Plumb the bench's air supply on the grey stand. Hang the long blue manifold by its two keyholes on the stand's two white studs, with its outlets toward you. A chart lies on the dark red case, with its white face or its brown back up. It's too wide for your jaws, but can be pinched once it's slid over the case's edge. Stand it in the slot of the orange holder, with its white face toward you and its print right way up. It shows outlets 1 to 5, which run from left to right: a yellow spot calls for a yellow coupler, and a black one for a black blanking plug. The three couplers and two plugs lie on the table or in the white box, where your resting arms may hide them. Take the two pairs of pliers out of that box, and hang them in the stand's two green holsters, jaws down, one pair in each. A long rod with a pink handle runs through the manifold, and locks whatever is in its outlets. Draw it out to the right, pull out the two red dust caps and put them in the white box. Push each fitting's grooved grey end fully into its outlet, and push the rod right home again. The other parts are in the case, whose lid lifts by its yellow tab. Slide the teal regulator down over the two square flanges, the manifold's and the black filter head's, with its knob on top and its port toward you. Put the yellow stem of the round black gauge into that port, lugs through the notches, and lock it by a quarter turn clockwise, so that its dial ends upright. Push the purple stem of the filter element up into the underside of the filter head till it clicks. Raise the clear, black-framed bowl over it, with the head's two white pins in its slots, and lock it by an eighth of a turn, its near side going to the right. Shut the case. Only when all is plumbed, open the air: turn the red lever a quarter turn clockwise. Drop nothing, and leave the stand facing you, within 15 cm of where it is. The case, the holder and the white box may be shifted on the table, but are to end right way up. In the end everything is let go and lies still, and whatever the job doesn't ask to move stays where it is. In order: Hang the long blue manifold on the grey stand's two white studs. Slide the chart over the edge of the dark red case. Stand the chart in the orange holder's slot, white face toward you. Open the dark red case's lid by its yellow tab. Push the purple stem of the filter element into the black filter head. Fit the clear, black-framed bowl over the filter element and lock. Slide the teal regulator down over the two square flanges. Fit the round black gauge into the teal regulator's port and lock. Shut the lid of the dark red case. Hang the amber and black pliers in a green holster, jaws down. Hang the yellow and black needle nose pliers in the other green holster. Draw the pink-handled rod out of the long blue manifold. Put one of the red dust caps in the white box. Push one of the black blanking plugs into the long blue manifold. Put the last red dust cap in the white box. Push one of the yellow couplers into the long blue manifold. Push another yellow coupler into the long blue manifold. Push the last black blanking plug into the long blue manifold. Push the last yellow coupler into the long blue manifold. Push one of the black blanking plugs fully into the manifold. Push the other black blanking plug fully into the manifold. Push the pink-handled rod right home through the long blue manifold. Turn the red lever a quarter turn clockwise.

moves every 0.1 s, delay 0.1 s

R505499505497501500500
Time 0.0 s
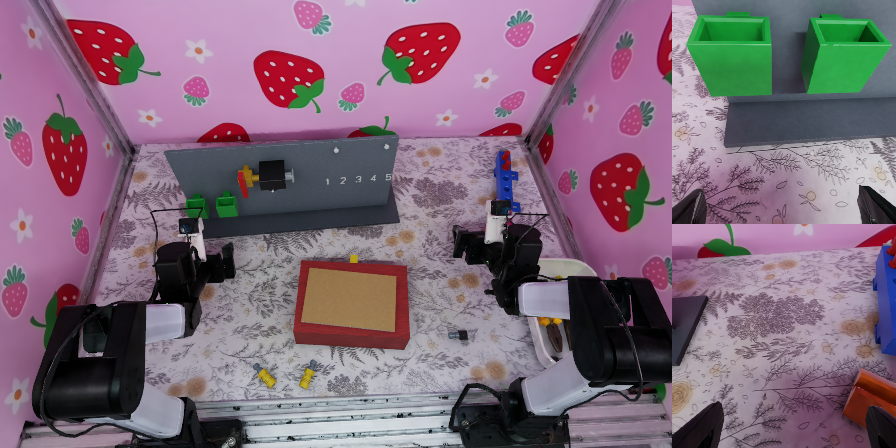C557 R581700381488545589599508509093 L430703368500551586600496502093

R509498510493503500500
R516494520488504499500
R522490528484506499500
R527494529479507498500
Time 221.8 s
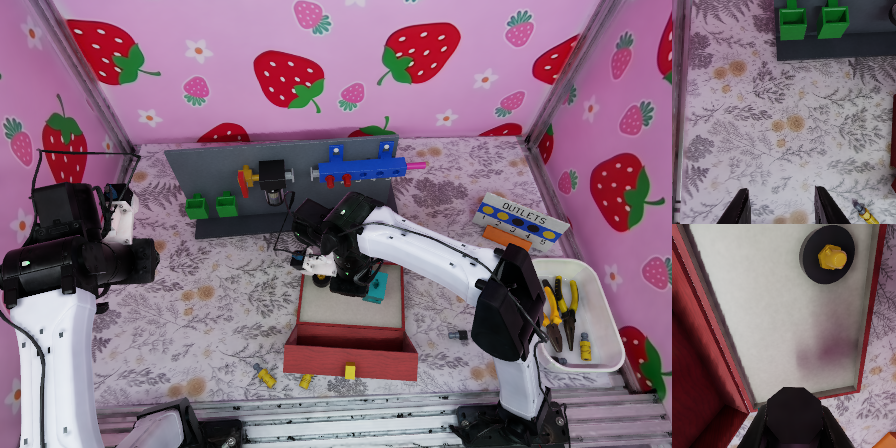C557 R508686341507598517523482596030 L420654334497587549600500505039

R456442557539522527490
R456439562540524531490
R455433563540524533490
R458427560539524536490
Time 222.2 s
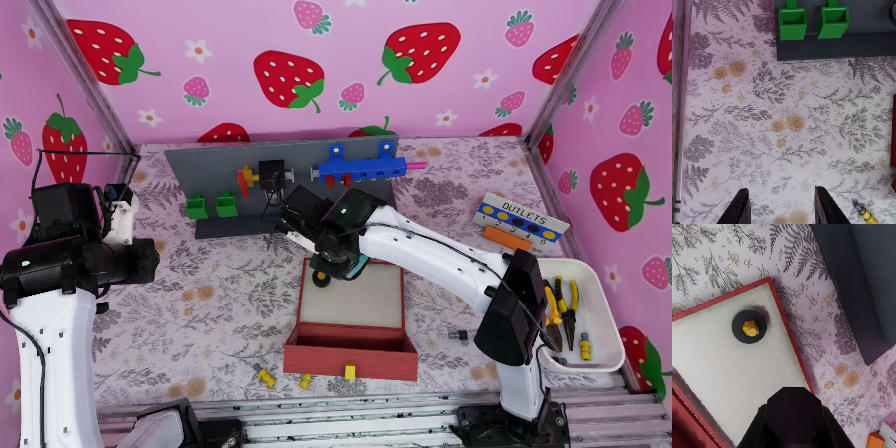C557 R498677356496589546545461580030 L420654334497587549600500505039

R460423559538524537490
R466425553536523537490
R470424550534522537490
R475426546532521537490
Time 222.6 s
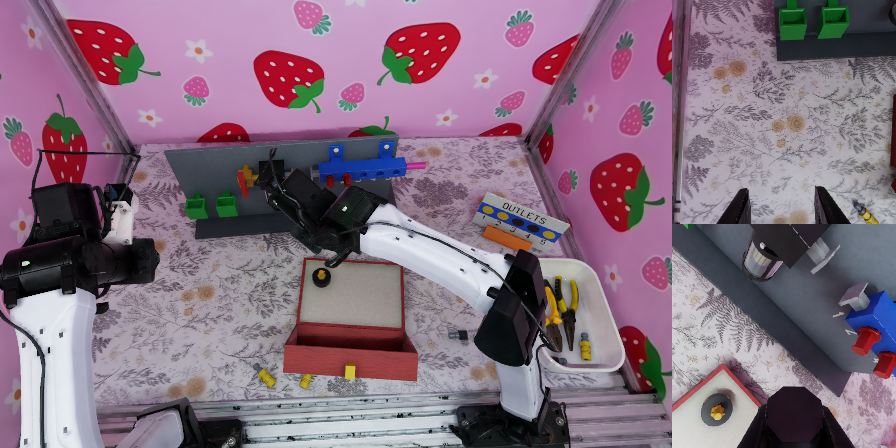C557 R490666368487572568567456560030 L420654334497587549600500505039

R479428544530521537490
R483432544529520538490
R487436544528520538490
R489442544527519538490
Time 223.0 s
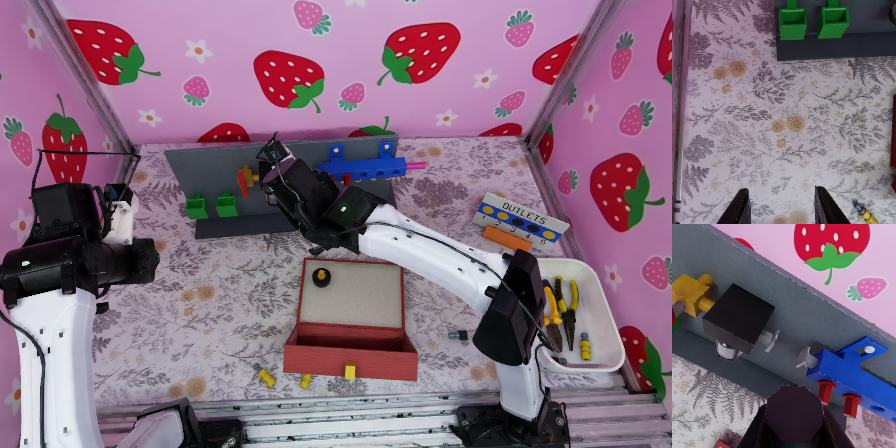C557 R484653379483549586587466537030 L420654334497587549600500505039

R494447545526519538490
R498461539523517535490
R499471533521515532490
R500480523517511526490
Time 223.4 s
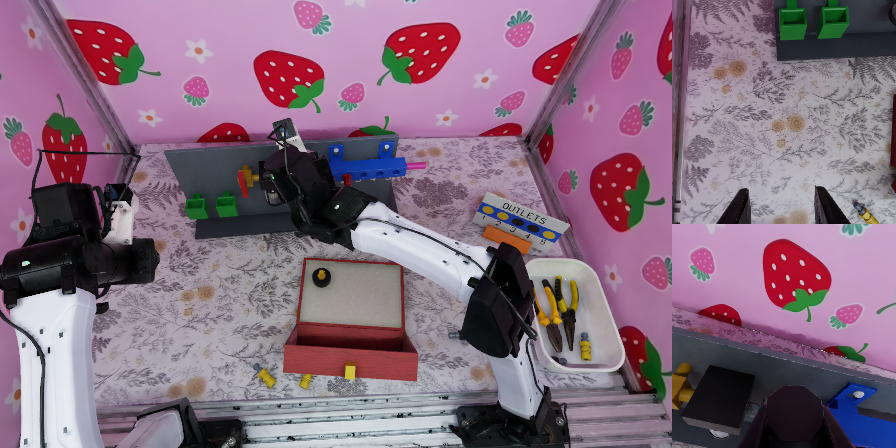C557 R483649390487531594597483519030 L420654334497587549600500505039

R499484517515508522490
R500485510512506518490
R500483507511505516490
R499482505509504514490
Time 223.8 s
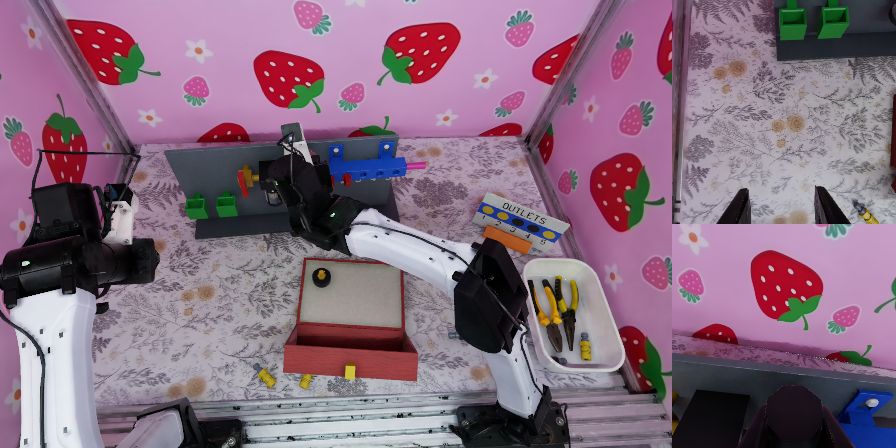C557 R483653393489525596598489514030 L420654334497587549600500505039

R498483505508503513490
R498483504508502512490
R498483503507502512490
R498483503506501511490
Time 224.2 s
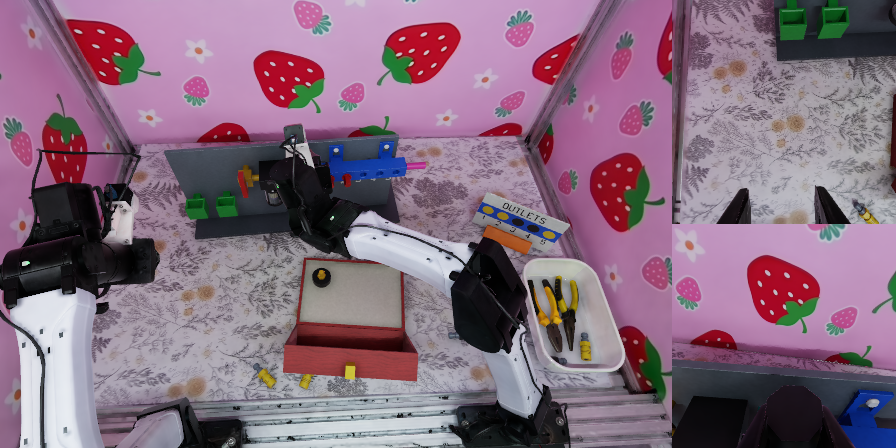C557 R483653394490522597599492512030 L420654334497587549600500505039

R498483503506501510490
R498483503506501510490
R497483503506501510490
R497483502505501509490
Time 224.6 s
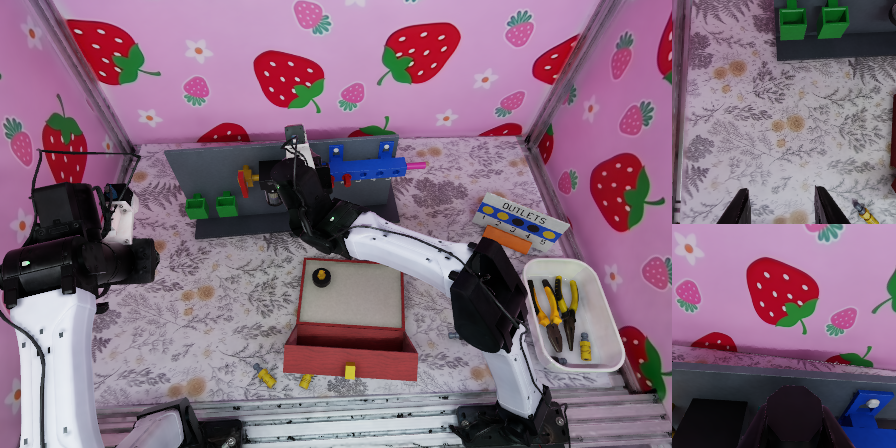C557 R483653394490521597599494511030 L420654334497587549600500505039

R497484502505501508490
R498487501504500506490
R499490501503500504490
R500493500
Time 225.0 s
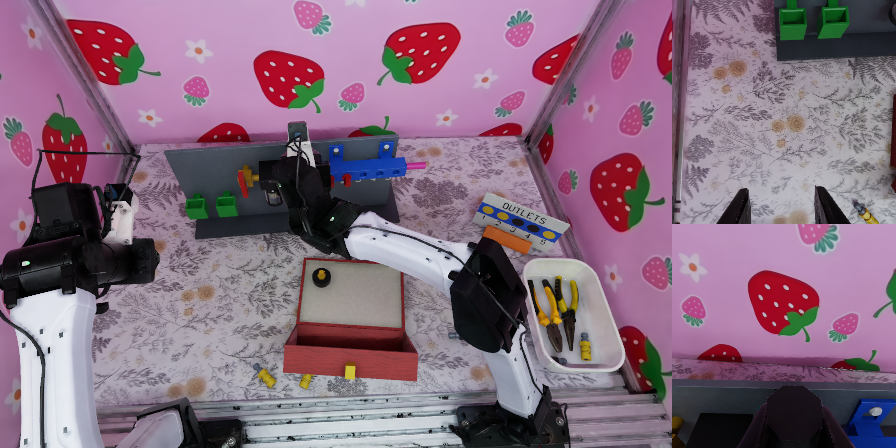C557 R482650395489517598599500511030 L420654334497587549600500505039

R500497500
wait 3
R500502499
R500505499499500499490
R500505499
R500508499
R500511498498500498490
R500511499
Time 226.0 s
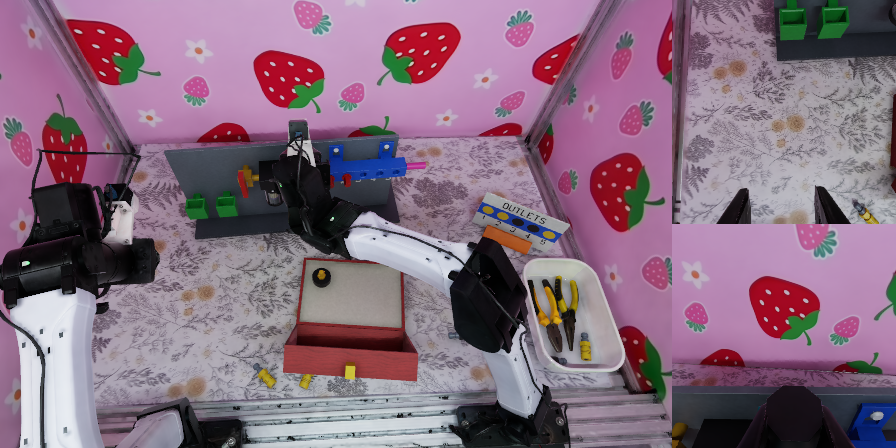C557 R482650395489516598599501511030 L420654334497587549600500505039

R501510499
R501509500
R501509499
R500508500
R500508500
R500507500
R501507500
R500506500
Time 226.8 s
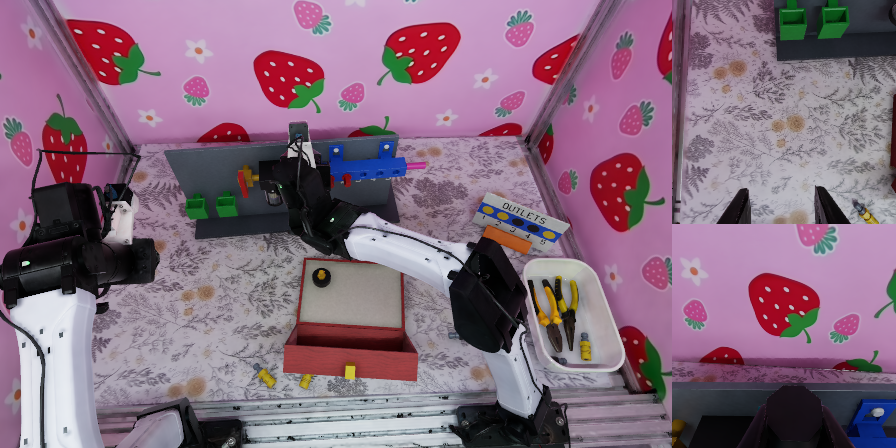C557 R482651395489517598599501511030 L420654334497587549600500505039

R500505500
R500502500
hold
hold
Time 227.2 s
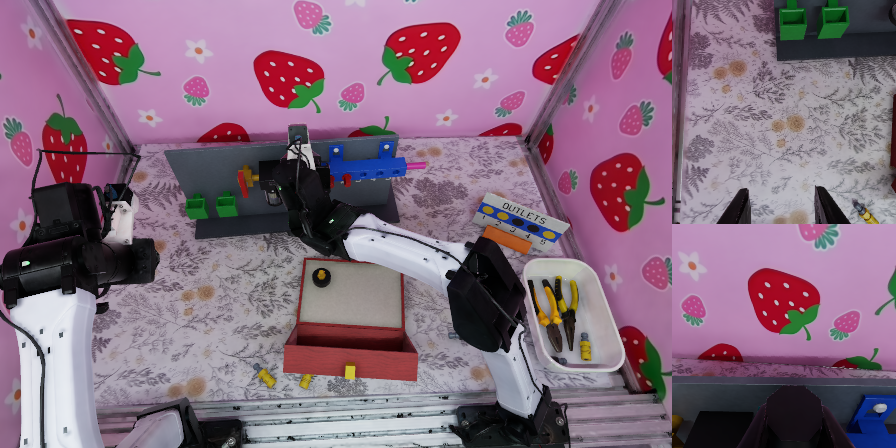C557 R482652395490518598599500511030 L420654334497587549600500505039

hold
R500501499
R499503499501500500490
R499505499
R499506499502500501490
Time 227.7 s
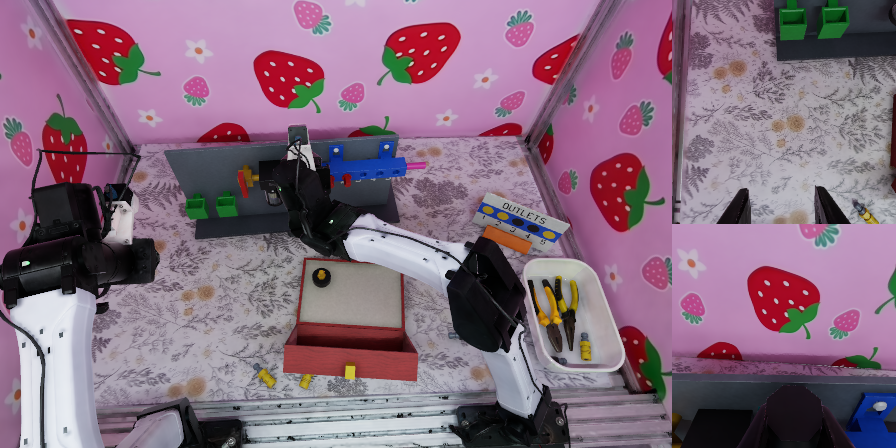C557 R483653395490518598599499511030 L420654334497587549600500505039

R499503500
R499502500
hold
hold
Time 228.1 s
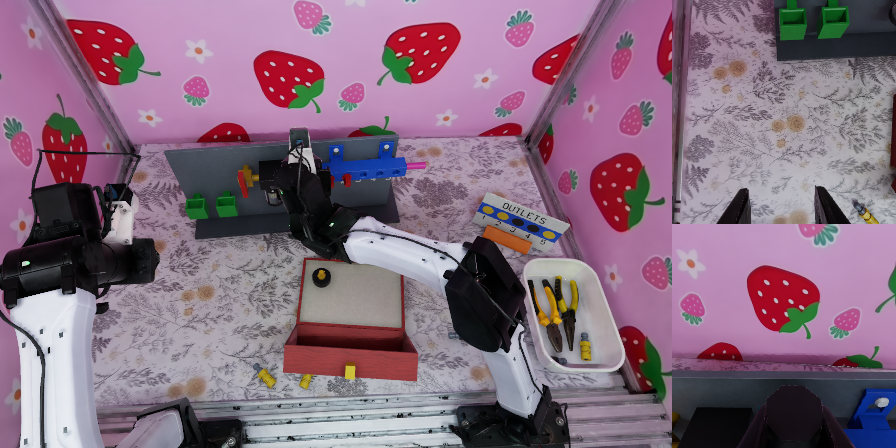C557 R483654395490517598599500511030 L420654334497587549600500505039

hold
hold
hold
hold
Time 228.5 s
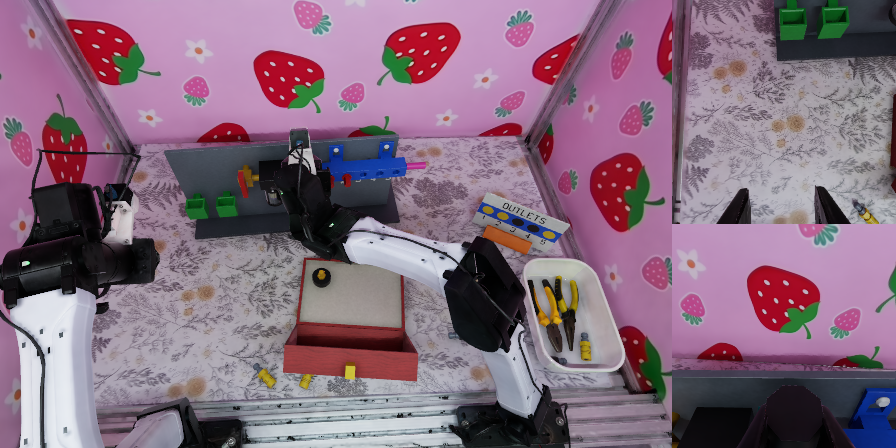C557 R483654395489517598599500511030 L420654334497587549600500505039

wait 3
R500500499
R499501499
R500503499
R500506500
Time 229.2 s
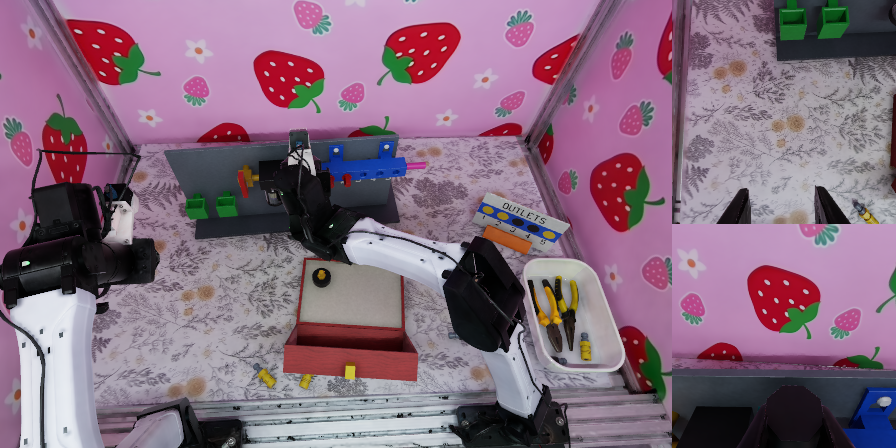C557 R482655395489516598599500511030 L420654334497587549600500505039

R499508500501500500490
R499510500
R499511500
R500509500
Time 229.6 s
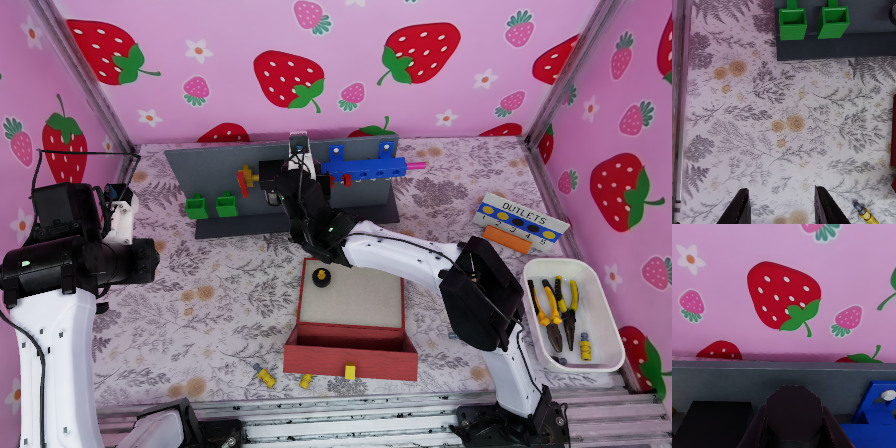C557 R482658395489516598599500511030 L420654334497587549600500505039

R500507500502500501490
R500507500
R499506500
R499505500
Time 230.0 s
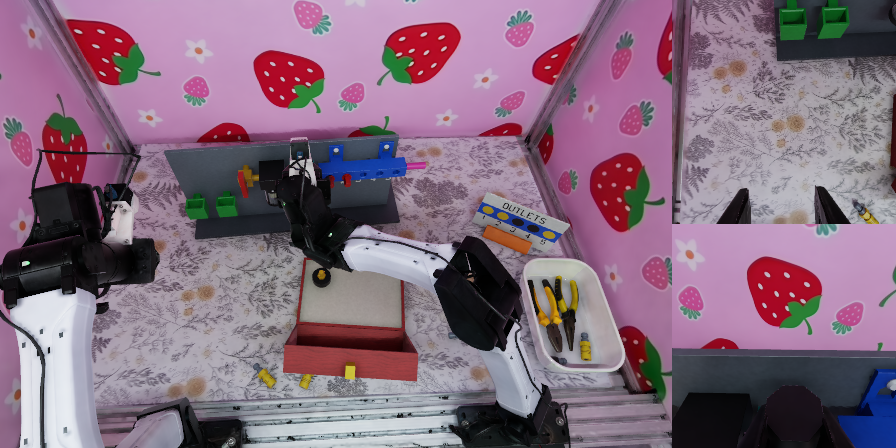C557 R482661395489515598599500511030 L420654334497587549600500505039

R500505500
R500506500
R500507500
R500507500
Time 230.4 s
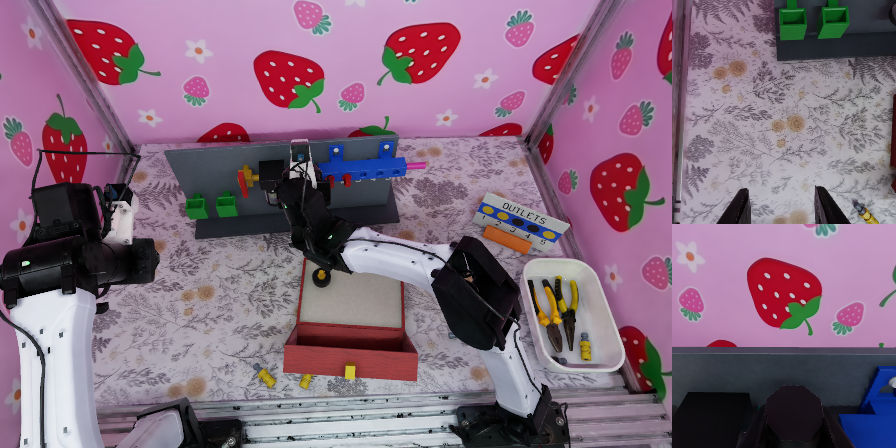C557 R482661395489513599599501511030 L420654334497587549600500505039

R499507500
R499507500
R499507500
R499507500
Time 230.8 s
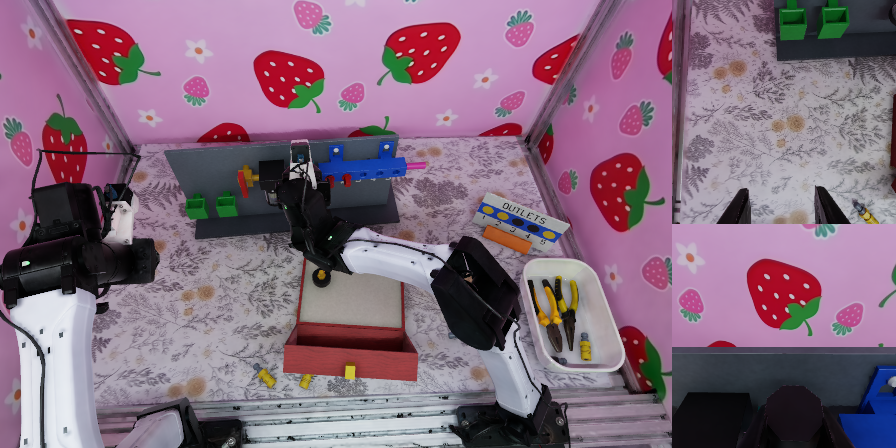C557 R482661395489513599599501511030 L420654334497587549600500505039

R499506500
R499506500
R499506501
R499506500
R500506500
R499506500
R499506500
R500505500
R500505500
R500505500
R500505500
R500505501
R500505500
R500505500
R500505500
R500502500500500499490
R499499499500500500490
R499499499500500500519
R500499499500500500519
R499499499500500500517
R500492499
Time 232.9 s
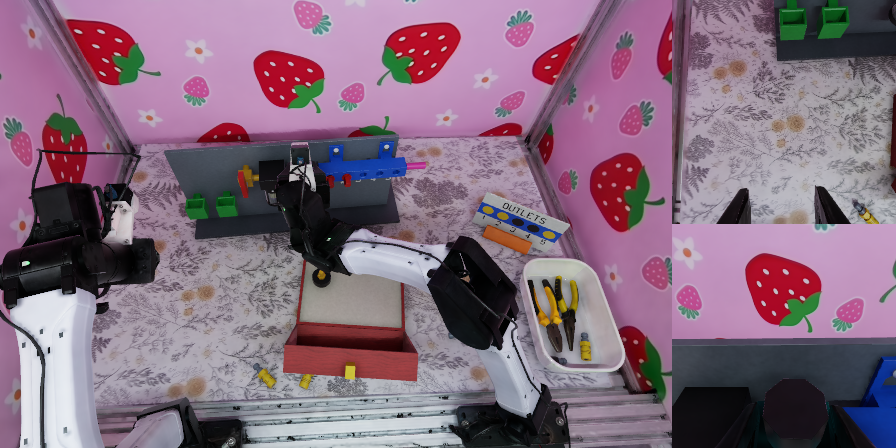C557 R482663395490514599599502510047 L420654334497587549600500505039

R500491499
R500491499
R500491499
R500492499
R500492499
R500492499
R500492499
R500492499
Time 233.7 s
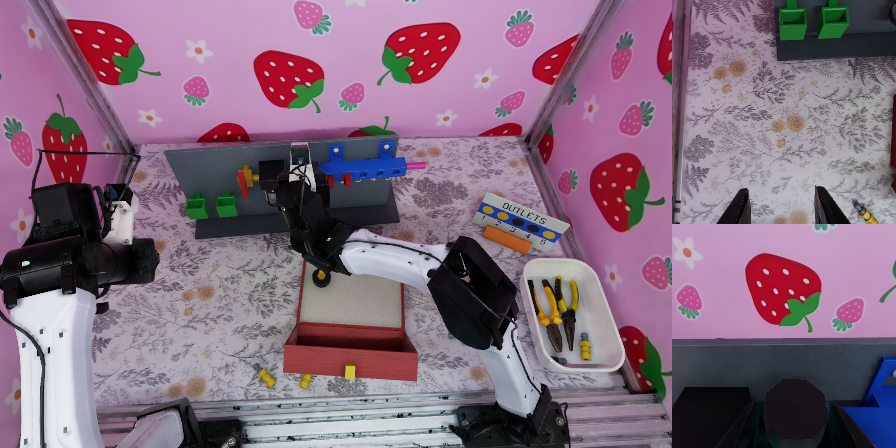C557 R482663395490514599599501510047 L420654334497587549600500505039

R501493499
R501493499
R501493500
R501493499
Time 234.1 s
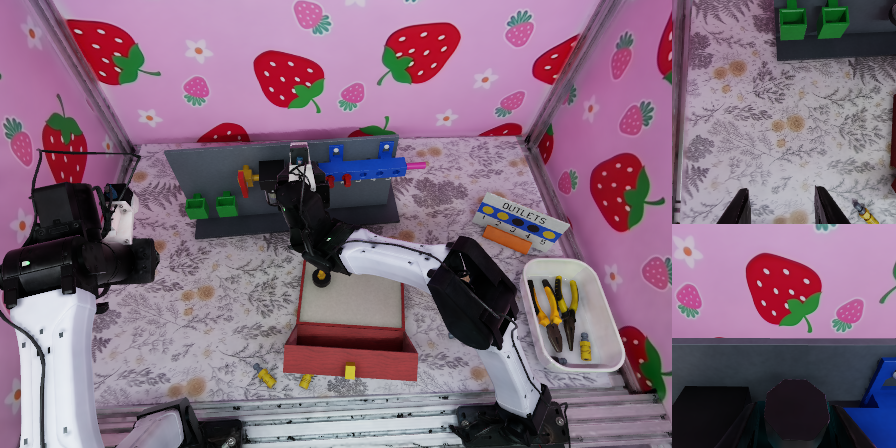C557 R482663395490514599599500510047 L420654334497587549600500505039

R501494500
R501494500
R501494500
R500494500
R500494500
R501494500
R500494500
R500494495 L507503501500504500500
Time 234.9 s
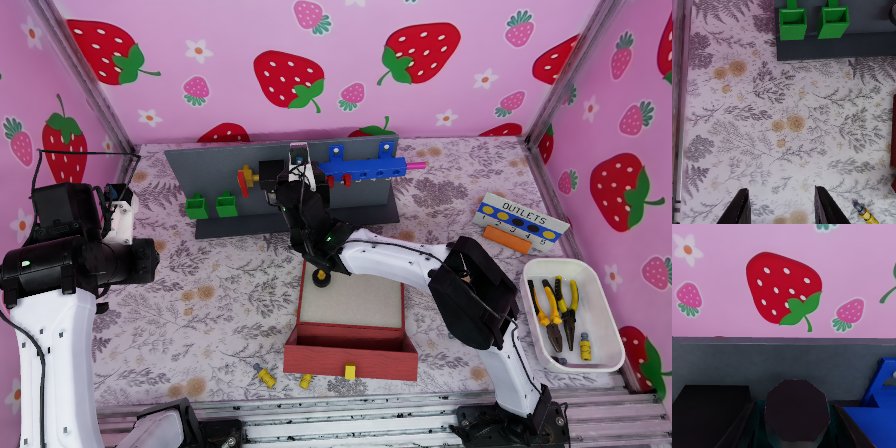C557 R482663394490514598599500511047 L420654334497587549600500505039

R501493491 L514506503500508500500
R502492479 L532516506500516500500
R505493469 L546524509500524501500
R518494462497502501500 L557529512501530501500
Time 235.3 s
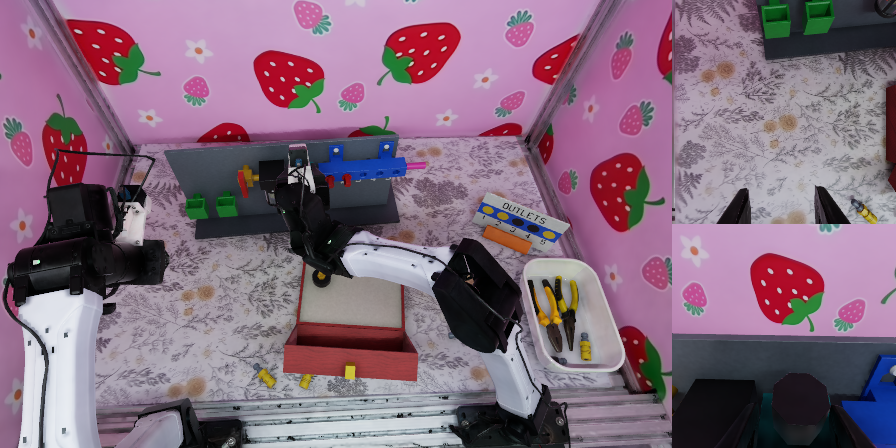C557 R482662389487515598599499513047 L428659335504588547600500492039

R531493462494503502500 L560529515503531500500
R551494469488505502500 L561528518504532500500
R564496475483506502500 L563528519504533499500
R569502478480505500500 L565529520503534499494
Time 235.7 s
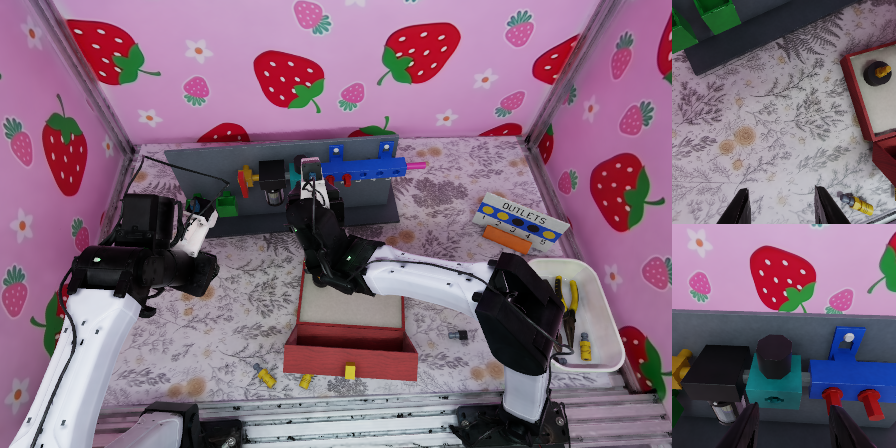C557 R493656377487523596599500513047 L447669338518588543591501458039

R570511478477504498500 L566530520503534498494
R569520477474503497500 L567530519503531498493
R566524474473502496500 L567529518504527497500
R566525472472502495500 L567529517504520497500
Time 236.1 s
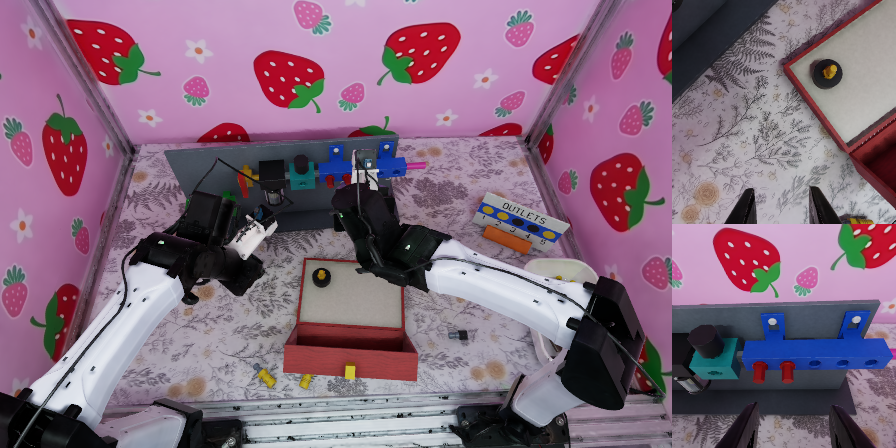C557 R512652372490538592599503510047 L465678342530589535575501434031

R566524471472501495500 L566529517503515497500
R566523470472501495500 L554530518503509497500
R565521469472500496500 L540531519503503497500
R564518468472500496500 L524521518504499497500
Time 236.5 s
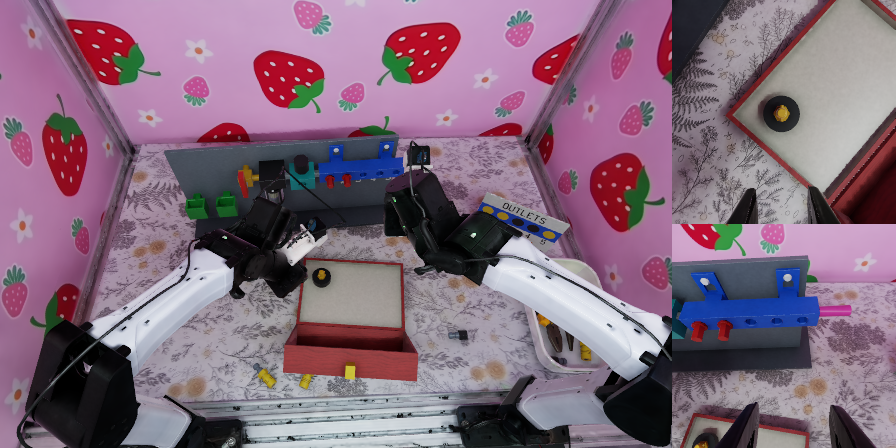C557 R537653364494561579600502506047 L486690346537588529561501420030

R562514468472499497500 L514516514503498497500
R560509468475498497500 L507510509502498498500
R558507468476497498500 L505507505
R557507467480496498500 L503506501
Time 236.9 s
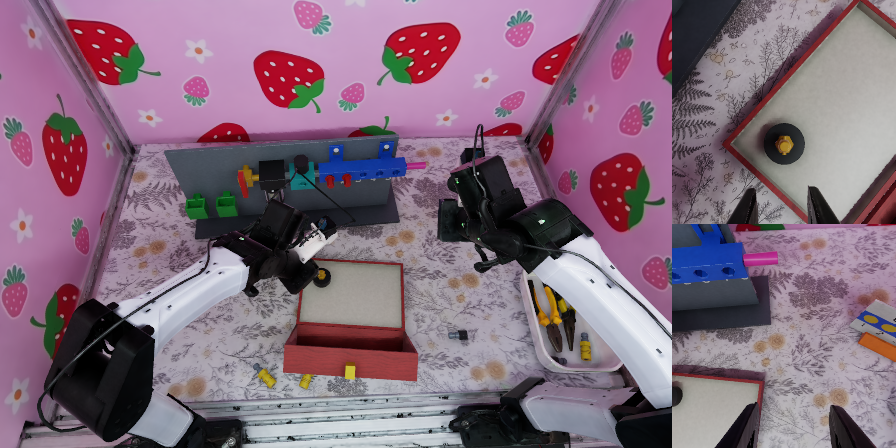C557 R560654356498578563600501501047 L488692350538586533562502422030

R556505468482495498500 L502507499
R553504470488494499500 L502508499
R550502473492493499500 L501508498
R535502480495493500500 L501507498
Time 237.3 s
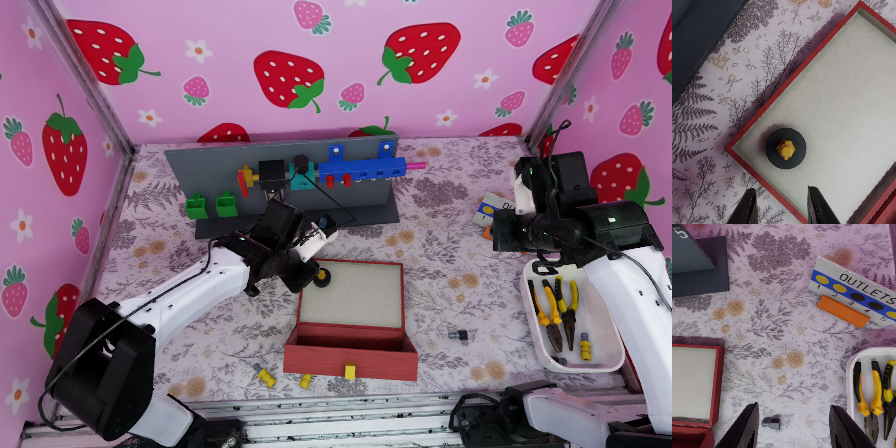C557 R579654349501585553600500499047 L489693350538586533562502422030

R522504486496492500500 L500505498
R506507494496492500500
R500507499497493501500
R498506501497496501500
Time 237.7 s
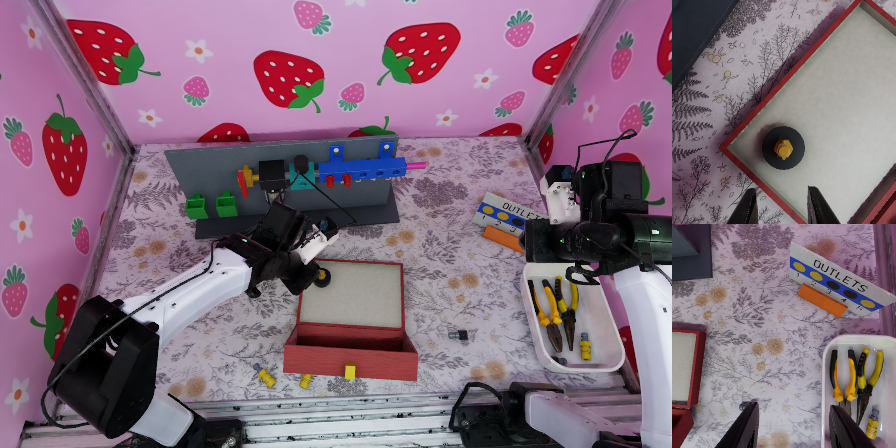C557 R587653344499586552600499503047 L489694350538587532563502422030

R499506502498498501500
R500506503
R500505503
R501505503
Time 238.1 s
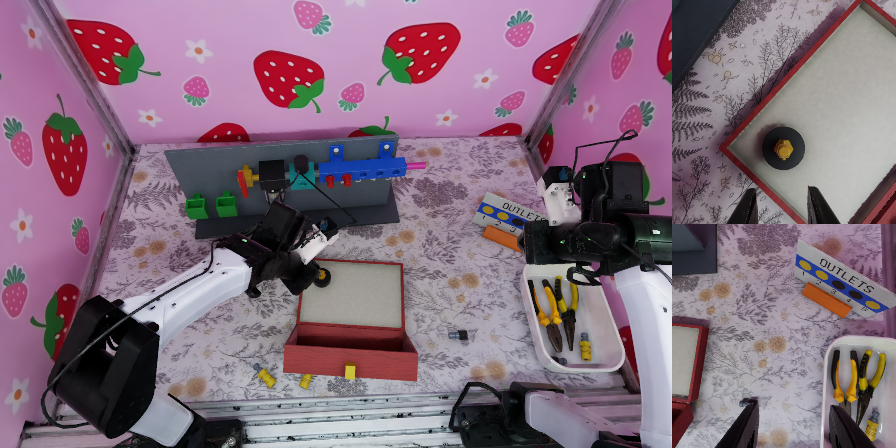C557 R587653344498586551600499506047 L489694350538587532563502422030

R501505503
R501505503
R500504502
R500502502
